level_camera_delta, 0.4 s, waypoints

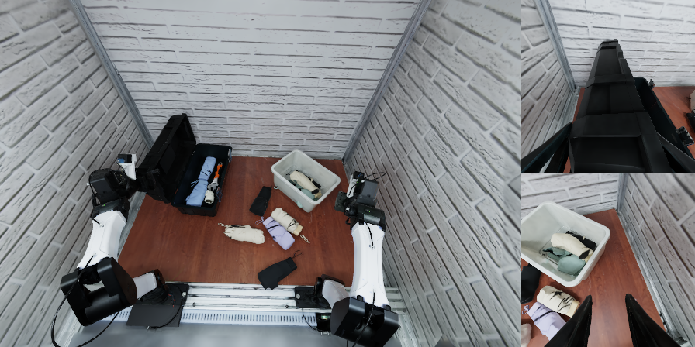R 348 665 410, 20 73 66, 96 -1 -28, 45. L -439 634 511, 11 32 94, 99 -5 -10, 84. Camera 915, 2 78 63, 100 -3 0

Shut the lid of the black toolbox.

R500500500500500500501 L576495493504501546459
